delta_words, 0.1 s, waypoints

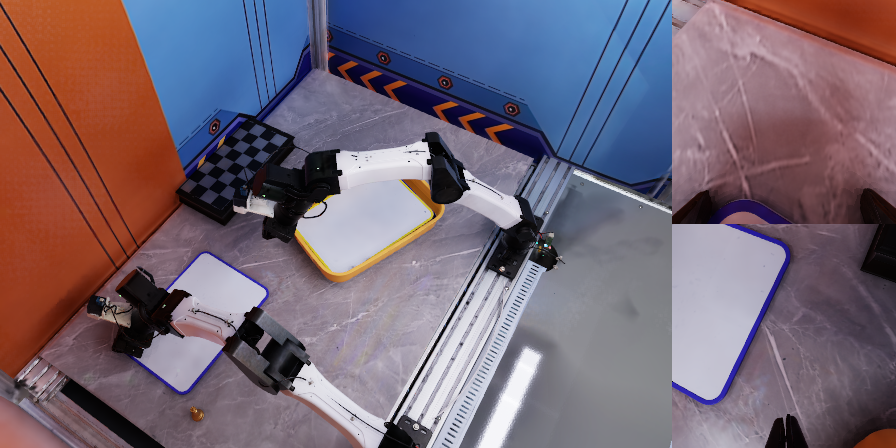R -169 1062 697, -52 86 -1, 16 10 98, 0. L -488 1161 510, -71 70 6, 8 -1 100, 87. Camera 1175, -1 83 56, 100 1 0

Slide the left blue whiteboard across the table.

R left 42 down 46 near 11 tipaway 5 ccw 12 tipleft 7 open 1 L right 8 down 2 away 7 cw 2 tipright 5 open 1
